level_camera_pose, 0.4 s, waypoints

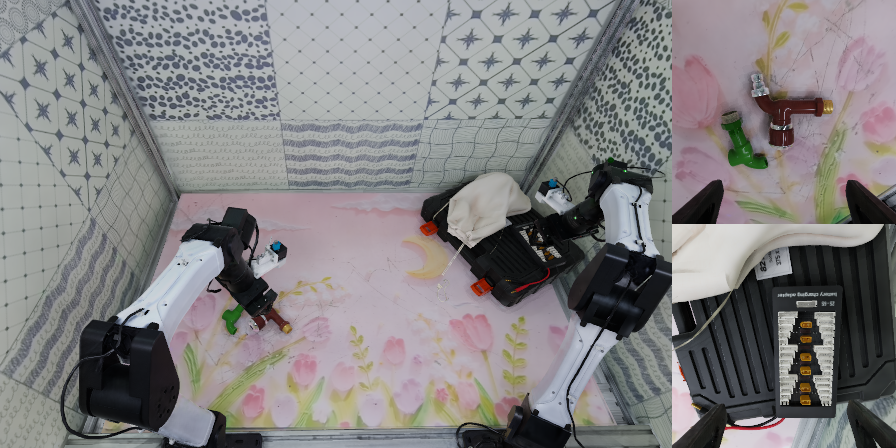R 530 728 564, -12 96 25, 95 4 31, 87. L -182 745 407, 12 99 10, 72 -1 -69, 86. Camera 883, 0 77 64, 100 0 0
R633682391488596525595504531087 L454686352512599510572499431086

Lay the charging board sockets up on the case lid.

R632676391490595529595501530087 L455686352512599510572499431087
